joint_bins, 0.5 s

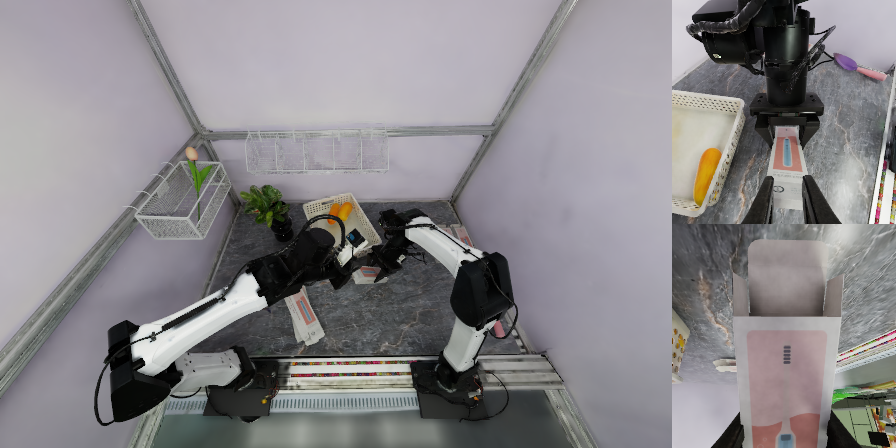R joints 22 109 91 -79 -32 80, 274 -97 135, -29 47 -83, -87 -50 3, 47. L joints -52 76 70 -27 6 5, 237 -26 276, 41 -72 -56, -87 -50 0, 18. Camera -47 22 791, 64 1 -77, 1 -100 0

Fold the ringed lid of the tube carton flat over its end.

128 128 128 128 128 128 103 128 139 126 128 127 127 57
